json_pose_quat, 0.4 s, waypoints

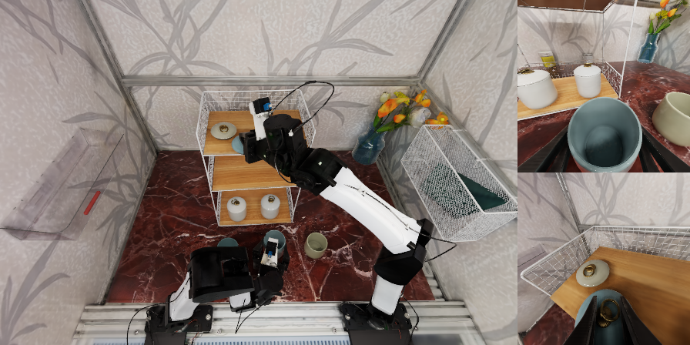R 365 90 448, 80 53 -28, 50 -85 -17, 30. L 215 5 73, 96 -25 -15, -25 -97 1, 78. Camera -118 66 880, 63 -1 -77, -1 -100 1
{"right": {"position": [0.365, 0.090, 0.448], "rotation": [0.223, -0.785, -0.162, -0.555], "gripper": 0.030}, "left": {"position": [0.215, 0.005, 0.073], "rotation": [0.088, 0.753, -0.092, 0.645], "gripper": 0.078}}

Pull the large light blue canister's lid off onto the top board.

{"right": {"position": [0.366, 0.085, 0.448], "rotation": [0.217, -0.785, -0.159, -0.557], "gripper": 0.000}, "left": {"position": [0.214, 0.014, 0.064], "rotation": [0.073, 0.756, -0.095, 0.643], "gripper": 0.062}}
